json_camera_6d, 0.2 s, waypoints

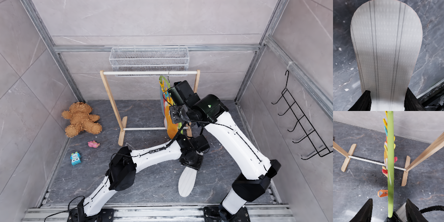R 53 5 694, -15 0 99, 97 -20 15, 47. L 139 273 834, 29 58 76, 86 19 -47, 42. Camera 895, 0 -66 -75
{"right": {"position": [0.053, 0.005, 0.694], "rotation": [-0.202, -0.979, -0.036, 0.968, -0.205, 0.148], "gripper": 0.047}, "left": {"position": [0.139, 0.273, 0.834], "rotation": [0.417, -0.792, 0.446, 0.863, 0.189, -0.469], "gripper": 0.042}}

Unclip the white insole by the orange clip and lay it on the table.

{"right": {"position": [0.053, 0.006, 0.694], "rotation": [-0.202, -0.979, -0.035, 0.967, -0.205, 0.148], "gripper": 0.048}, "left": {"position": [0.147, 0.299, 0.854], "rotation": [0.407, -0.725, 0.556, 0.893, 0.190, -0.407], "gripper": 0.039}}
